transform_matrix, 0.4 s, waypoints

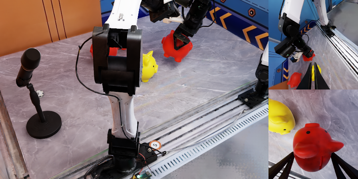R 298 -130 137, 32 11 -94, 49 -87 6, 93. L 185 12 337, -3 -81 -59, -81 37 -46, 7. Camera -416 520 712, 64 -39 -66, -52 -86 0
right matrix: 0.813 0.488 0.317 0.298 0.479 -0.871 0.113 -0.130 0.331 0.060 -0.942 0.137; gripper: 0.093
left matrix: -0.583 -0.812 -0.030 0.185 -0.467 0.365 -0.805 0.012 0.665 -0.456 -0.592 0.337; gripper: 0.007

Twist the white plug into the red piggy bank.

right matrix: 0.822 0.476 0.314 0.306 0.552 -0.801 -0.232 -0.150 0.141 0.364 -0.921 0.114; gripper: 0.053
left matrix: -0.583 -0.812 -0.030 0.185 -0.467 0.365 -0.806 0.012 0.665 -0.456 -0.592 0.337; gripper: 0.008
